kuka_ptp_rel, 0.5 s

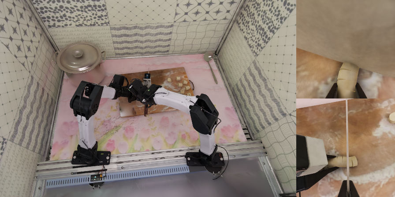R joints 54 111 88 -42 34 49, 339 11 119, 65 -4 -76, -4 -100 2, 3. L joints -18 117 59 8 49 39, 380 45 34, 17 -86 -48, -97 -22 4, 23. Camera -185 20 944, 51 -1 -86, 1 -100 2

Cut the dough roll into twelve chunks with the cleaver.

R: PTP_REL {A1 -0.06, A2 0.00, A3 -0.59, A4 0.64, A5 -0.02, A6 -0.07}
R: GRIP(0.0)
L: GRIP(22.4)
